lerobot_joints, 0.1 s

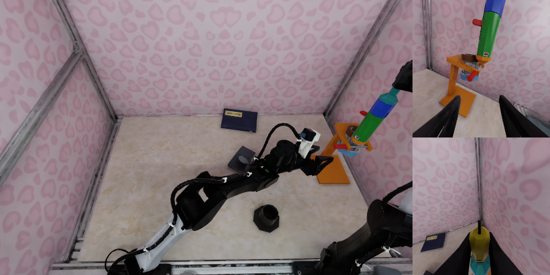R joints -22 96 137 -58 -1 1, 397 -466 522, 89 -35 -30, -37 -93 -3, 27. L joints -59 139 112 27 17 -19, 324 -319 240, 25 -97 -1, -91 -24 33, 65. Camera -108 85 871, 63 -1 -78, -1 -100 0
{"right_j1.pos": -22.4, "right_j2.pos": 96.1, "right_j3.pos": 137.4, "right_j4.pos": -58.1, "right_j5.pos": -1.1, "right_j6.pos": 0.9, "right_grip.pos": 29, "left_j1.pos": -58.7, "left_j2.pos": 138.8, "left_j3.pos": 112.0, "left_j4.pos": 27.0, "left_j5.pos": 17.2, "left_j6.pos": -18.8, "left_grip.pos": 70}

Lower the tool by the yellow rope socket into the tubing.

{"right_j1.pos": -22.5, "right_j2.pos": 95.6, "right_j3.pos": 136.7, "right_j4.pos": -53.6, "right_j5.pos": -1.0, "right_j6.pos": 0.7, "right_grip.pos": 0, "left_j1.pos": -58.8, "left_j2.pos": 138.7, "left_j3.pos": 112.2, "left_j4.pos": 26.9, "left_j5.pos": 17.2, "left_j6.pos": -18.7, "left_grip.pos": 71}
